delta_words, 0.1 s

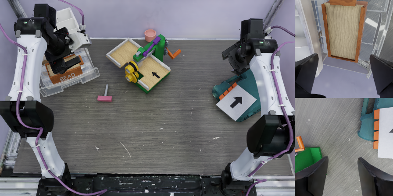R 320 743 569, 19 82 53, 56 35 -75, 50. L -325 727 569, 9 93 35, 42 28 -86, 87. Camera 980, 0 87 49, 100 0 0

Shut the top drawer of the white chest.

R right 0 L up 4 away 2 tipaway 1 open 1
